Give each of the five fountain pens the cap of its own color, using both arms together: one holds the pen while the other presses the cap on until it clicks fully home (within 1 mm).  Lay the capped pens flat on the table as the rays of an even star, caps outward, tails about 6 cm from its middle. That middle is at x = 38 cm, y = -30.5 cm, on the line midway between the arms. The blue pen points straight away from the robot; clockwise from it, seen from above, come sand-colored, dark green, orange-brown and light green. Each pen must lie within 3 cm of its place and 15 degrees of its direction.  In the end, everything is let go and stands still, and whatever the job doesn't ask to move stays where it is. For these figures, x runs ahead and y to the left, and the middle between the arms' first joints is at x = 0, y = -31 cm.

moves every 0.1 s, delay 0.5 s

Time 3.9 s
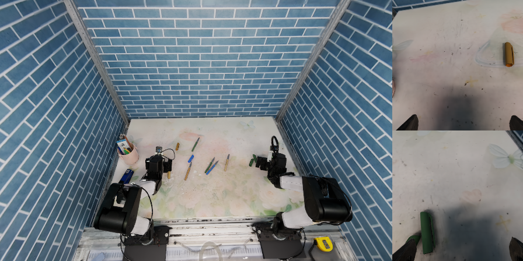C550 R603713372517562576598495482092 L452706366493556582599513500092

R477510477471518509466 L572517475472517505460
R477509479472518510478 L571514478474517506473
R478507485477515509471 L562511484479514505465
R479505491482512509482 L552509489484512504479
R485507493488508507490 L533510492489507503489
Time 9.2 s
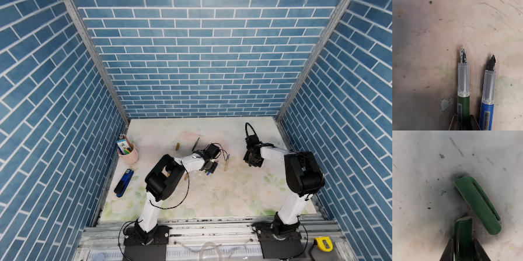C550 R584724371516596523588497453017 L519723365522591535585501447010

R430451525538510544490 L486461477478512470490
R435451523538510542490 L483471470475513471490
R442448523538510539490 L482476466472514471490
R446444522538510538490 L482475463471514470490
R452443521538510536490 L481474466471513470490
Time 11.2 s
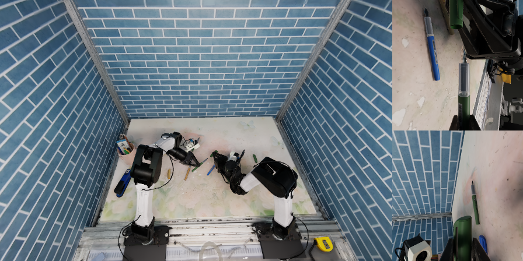C550 R524704376458522588518597485017 L502703355583547472535415460010

R498493500 L500498498
R499497500
R499498500
R499498500
hold
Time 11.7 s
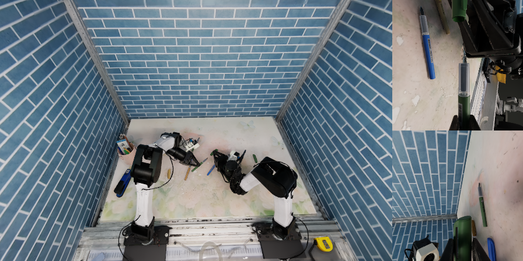C550 R524701376459516590513598488017 L502701354585544471533413464010

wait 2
R501499497
R503499494
R503499494
R503499494
R502499495
R502499496
R502499496
R503499496
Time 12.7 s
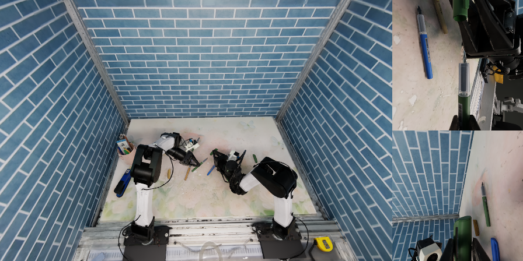C550 R524700376458516589513598488017 L502701354585543470532412465010

R502499497
R501499498
hold
hold
hold
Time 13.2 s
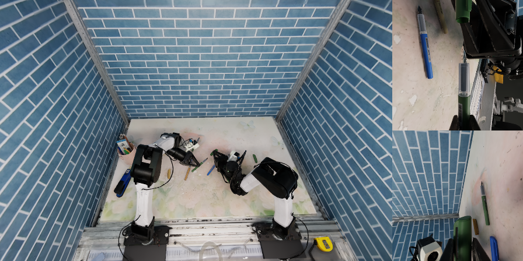C550 R524700375458516589513598488017 L502701354585543470532412464010

hold
R495500496500498500490
R489500493500497500490
R486500490500496500490
R486500490500496500490
R489501492
R491501493500498500490
R488501490
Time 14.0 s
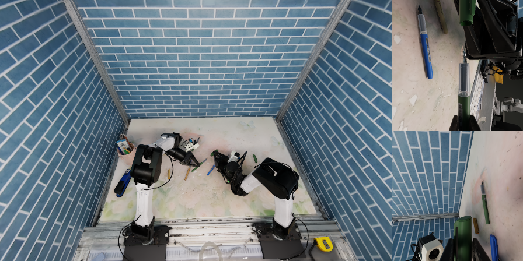C550 R524700374457516589513598488017 L502701354585543470532412465010

R482501485500499500490
R476501482500497501490
R472500479500495501490 L501499503
R469499480500491502490 L501500505503500500490
R473499484500491502490 L499500504
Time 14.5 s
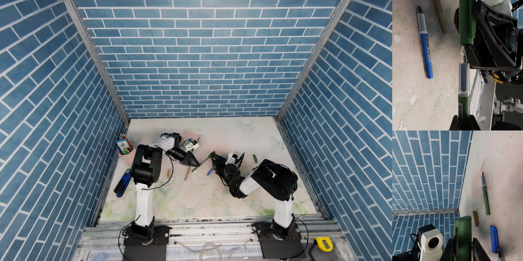C550 R521700371456516588514598489017 L502701354585543470532412465010

R468500481500486502490 L503496507504500497490
R460500475499481502490 L506491512507499494490
R458500473499479502490 L507489512507500493490
R459499474499479502490 L508488512508500493490
R460499474499479502490 L508488512508500493490
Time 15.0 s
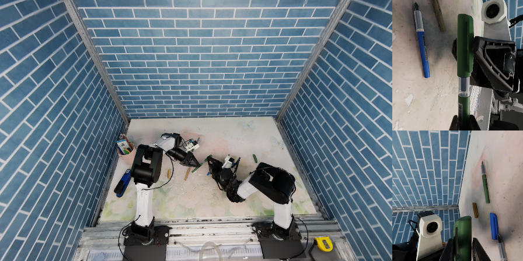C550 R515700365456516588514598489017 L502700353585542469532411466010

R462500476499480502490 L508488512508500493490
R462500476500480502490 L508488512508500493490
R462499476500480502490 L508488512508500493490
R462499476500480502490 L508488512508500493490
R462500476499480502490 L508488512508500493490
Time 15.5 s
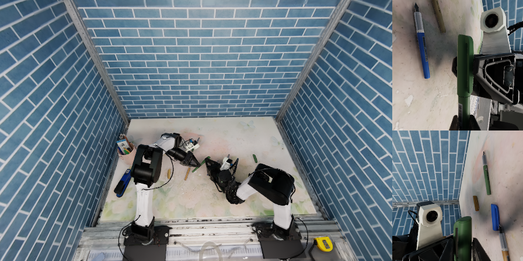C550 R512700362452516586513598489017 L503700353586542470532411466010

R462500476499480502490 L508488512508500493490
R462500476499480502490 L508488512508500493490
R479500489500490501490 L503494507505500497490
R496500502501500500490 L498500502502500501490
R500500505501501500490 L498501501501500502490
R504500508501503500490 L497502500
R503500507501502500526 L497502500
R502500506501502500526 L497502500
R501501505501502500521 L497502500
R501502505 L498499497
R501503505 L499498495497500500490
R501504505 L500498495497500500490
R508508500497500496500 L500497495497500500490
R516513494495500493500 L500497495497500500490
R531522487488499486500 L499501489499507504490
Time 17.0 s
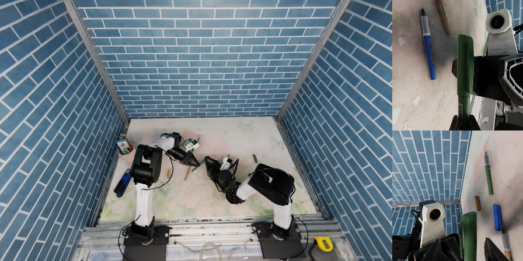C550 R512699363452515587512599490042 L502702355585545471533413463010

R542525481483498481500 L499505484501514508490
R549522481480498478500 L505508484510528512490
R551526481477498475500 L511513487516539514490
R551532480475497473500 L519521488522546514490
R552537477473497471500 L520524487524549513490
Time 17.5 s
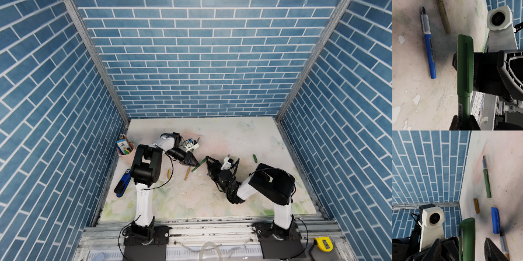C550 R515700363454518587515598488042 L502702354584545471534413464010

R554539474472496469500 L520524490527550509490
R556538473471496468500 L520524495529550506490
R559532474471495467500 L522525497530550502490
R561525475471495466500 L524526499531550499490
R567521475470494464492 L528527500531550494490
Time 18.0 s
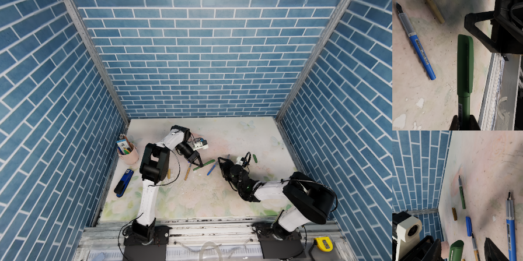C550 R535700360464543583535589470042 L509702353560565454524430433010

R572518475468494461492 L532528502531551490490
R575516478468495460491 L535530504530550485490
R575513480469495460495 L538533506529550482490
R568515484473496464495 L532539504523541484490
R561514486476497468500 L526543501516533487490
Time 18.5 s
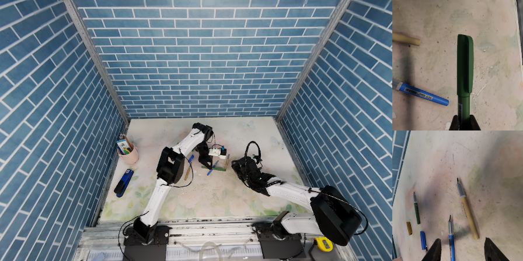C550 R558706358486572568562560449039 L522705353532585458475464410010

R543513489483498477500 L515539500509520493490
R529510492488499484500 L510532501505511496490
R517507492492499491500 L504528500502505500490
R511504493494500494500 L501525498500503502490
R508502493495500496500 L502520499500503502490
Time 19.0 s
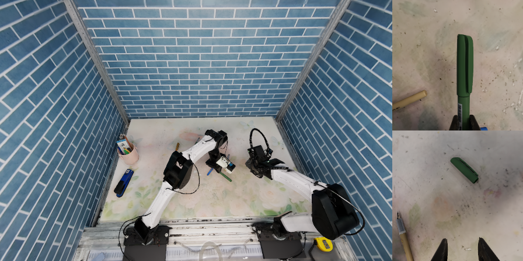C550 R584708358520586546578515439028 L533713351527591468428497431010

R506502493495501496500 L502519498499503501490
R506503493495501497500 L502518498
R506503493496501497500 L502518498
R505503494496501498500 L502518497
R503502495497501498500 L502518497
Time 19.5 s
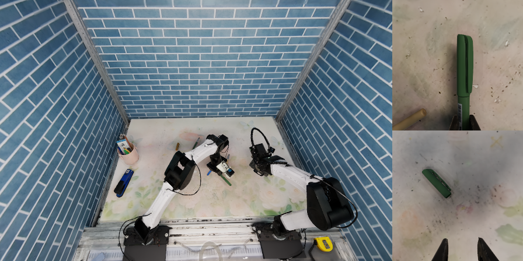C550 R590710358529586542580503440028 L535718351528591470423502436010

R502501497 L501516498
L502510498
L502503499
L502499499
L502499499
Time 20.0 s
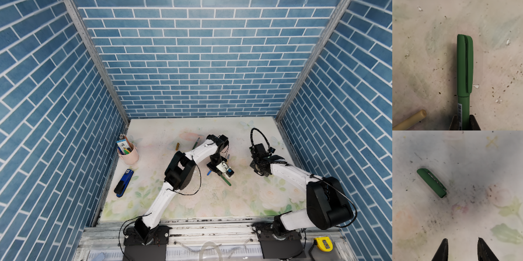C550 R591711357531587538580498439028 L535720351527591469422502437010

hold
hold
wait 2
L500498501
L500497501
L500497501
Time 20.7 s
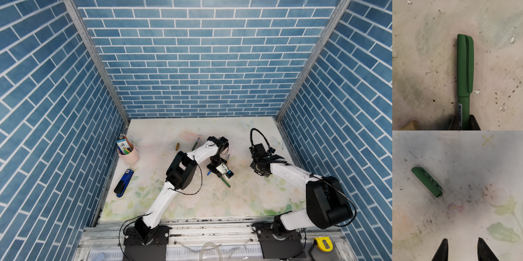C550 R591711356532587537579497439028 L535722350526591468421501438010

L500497501
L500497501
L500497501
L500497501
L500498501
L499498501
L499499501
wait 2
L498501500
L498501499
L498501499
hold
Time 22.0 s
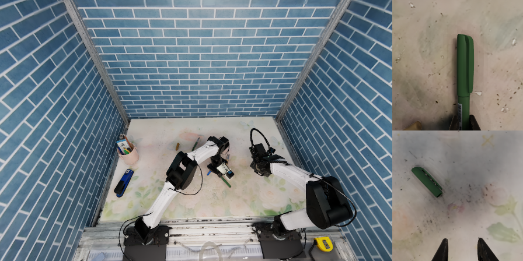C550 R591711357532587537579497439028 L536721351527591469421502438010

hold
hold
hold
hold
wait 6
L501499501501500500538
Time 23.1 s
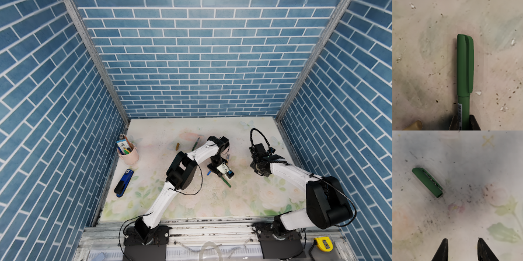C550 R591711357532587538579497439028 L535722350526591468421501438010

L501499501501500500538
L500499501501500500528
hold
hold
L501499501
L501498501
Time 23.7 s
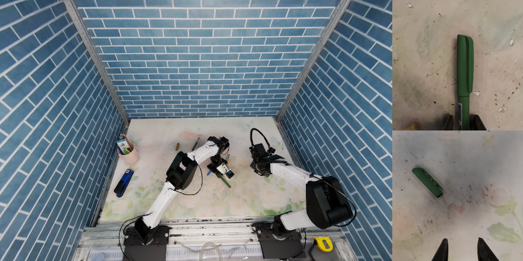C550 R591711357532587538579497439028 L535722350526591468421501438046

R497499498 L501490501500498500500
R495498496499502500500 L500481502500496500500
R487497495499503500500 L499472510501486499500
R479497495499504499500 L498464518504478497500
R469500493498504499500 L491461526505465497500
R464502492498504498500 L482462535506454496500
R460502491497504498500 L474470540505447497500
R458502492498504498500 L470478542504444498500
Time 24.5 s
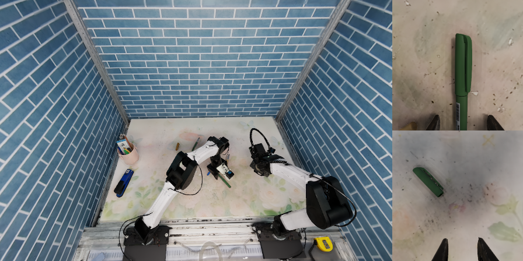C550 R590710357531587538579499438028 L535722350525591468423499436047

R458502492498504497500 L470484541503444499500
R458503491498504497500 L470487539503443499500
R459503491498504496500 L469488538503443499500
R459503492498504496500 L467488538503443499500
R462504493498503496500 L466488540504442499492
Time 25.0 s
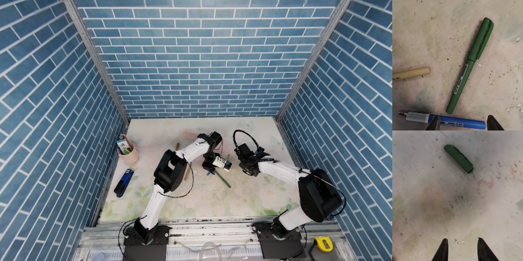C550 R571710356530587538579499439028 L524712357535593486463500407047

R465505493498503496500 L465490540504442500492
R472507493498502496500 L464492538504442500491
R475507494498502496500 L464493538504443500495
R482510495499501496500 L467497536504449499495
R487511496499501496500 L470499535505454498500
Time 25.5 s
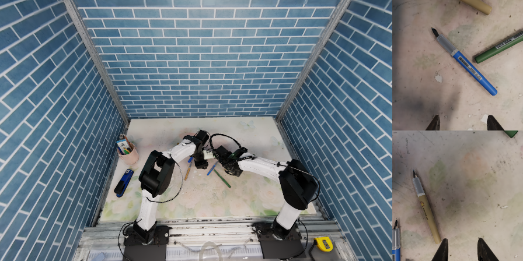C550 R549710356528588539580501439028 L508711364531595507529498404044

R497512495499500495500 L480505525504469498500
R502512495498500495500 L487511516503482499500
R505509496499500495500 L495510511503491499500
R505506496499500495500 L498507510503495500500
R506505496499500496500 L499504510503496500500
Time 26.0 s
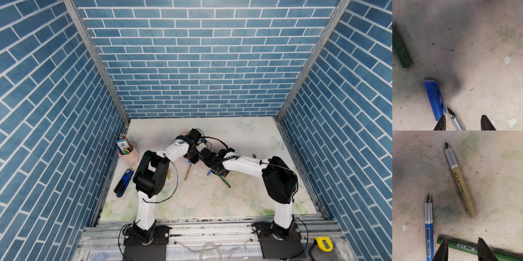C550 R535713356527588539579502439028 L495713373517596523580500440033

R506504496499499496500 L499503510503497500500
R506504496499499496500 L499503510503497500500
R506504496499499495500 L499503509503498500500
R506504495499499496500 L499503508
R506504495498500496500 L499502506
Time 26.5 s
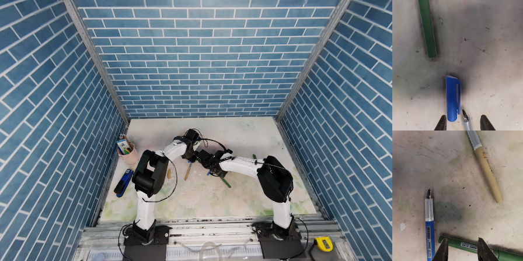C550 R534715356528588539579501439028 L492715374515596525587499452033

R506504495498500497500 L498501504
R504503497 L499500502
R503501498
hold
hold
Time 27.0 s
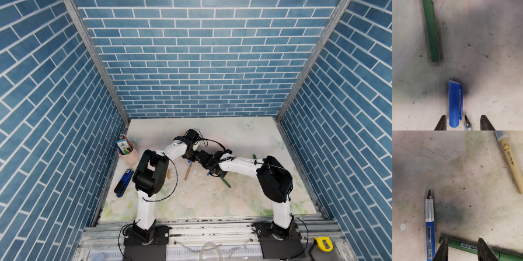C550 R534715355530587539579501439028 L492716376514595527588500453033

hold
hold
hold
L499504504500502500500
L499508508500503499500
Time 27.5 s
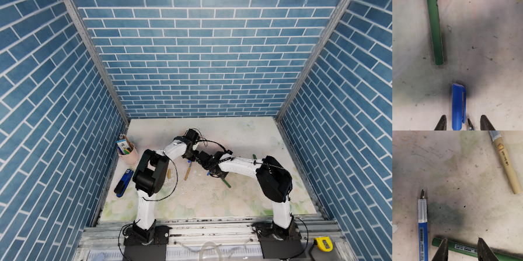C550 R535716355531587538579498439028 L492716376514595528589501454033

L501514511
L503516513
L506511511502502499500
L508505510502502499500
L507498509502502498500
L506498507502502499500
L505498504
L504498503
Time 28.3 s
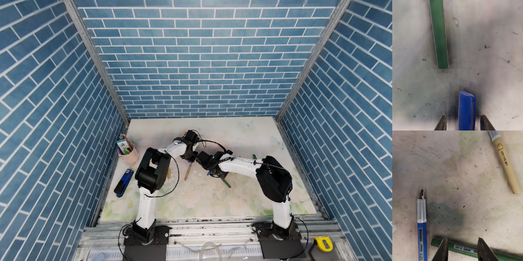C550 R535716355531587538579498439028 L490723378512596525589501454033

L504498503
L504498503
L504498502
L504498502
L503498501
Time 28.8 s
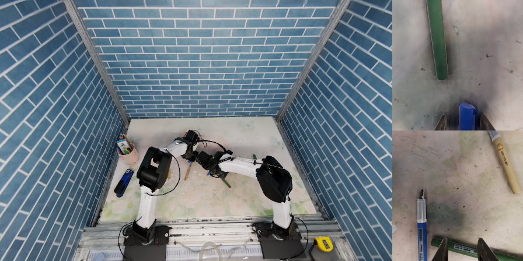C550 R535716355531587538579498439028 L491723380513595527589501454033

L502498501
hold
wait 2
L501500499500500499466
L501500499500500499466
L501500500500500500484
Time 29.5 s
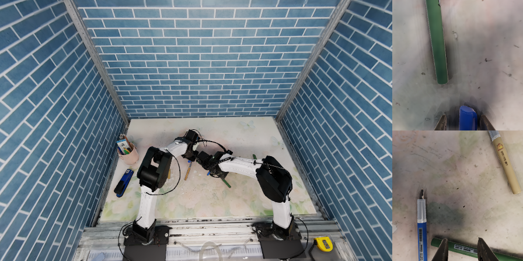C550 R535716355531587538579498439028 L491723380513595528588501453033

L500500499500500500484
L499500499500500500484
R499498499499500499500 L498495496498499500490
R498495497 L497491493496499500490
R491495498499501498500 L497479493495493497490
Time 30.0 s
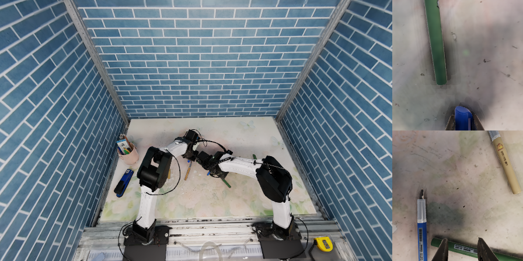C550 R535716355531587538579498439028 L492723380514595528588501453016

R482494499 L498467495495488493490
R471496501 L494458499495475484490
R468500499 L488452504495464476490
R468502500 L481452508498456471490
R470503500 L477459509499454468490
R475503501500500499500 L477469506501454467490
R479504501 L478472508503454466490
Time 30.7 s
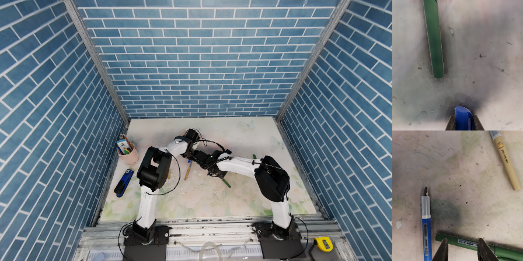C550 R532714354532587537579497438028 L492720379516596524590496457016

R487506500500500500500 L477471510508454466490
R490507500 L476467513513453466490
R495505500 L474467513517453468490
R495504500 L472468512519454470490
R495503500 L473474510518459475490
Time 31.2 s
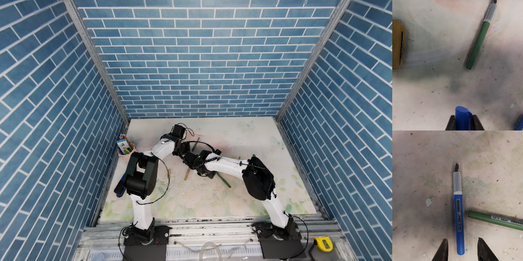C550 R519716355531587538579498439028 L482708380532587537592462511016

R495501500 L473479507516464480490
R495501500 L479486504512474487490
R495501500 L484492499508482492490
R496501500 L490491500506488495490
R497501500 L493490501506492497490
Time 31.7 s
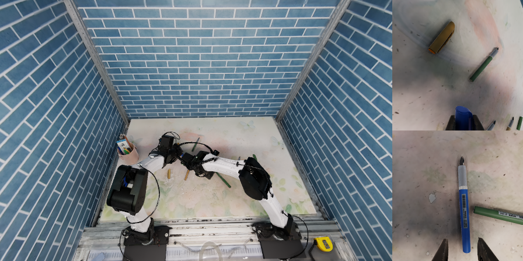C550 R518717355532587538579498438028 L474705377531571563559433546016

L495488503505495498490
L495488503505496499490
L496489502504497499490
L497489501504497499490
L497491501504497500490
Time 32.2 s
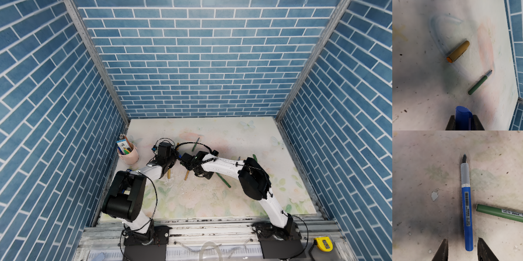C550 R517717355531587538579498439028 L469706376523565573542426553016

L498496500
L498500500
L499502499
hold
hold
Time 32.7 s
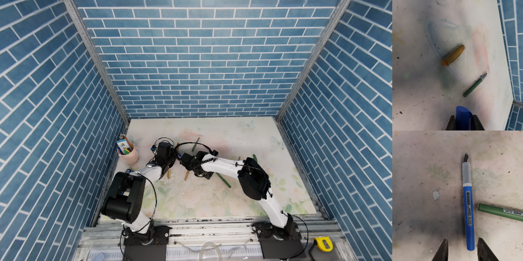C550 R516717355531587538579498439028 L469703376521562576540424551016

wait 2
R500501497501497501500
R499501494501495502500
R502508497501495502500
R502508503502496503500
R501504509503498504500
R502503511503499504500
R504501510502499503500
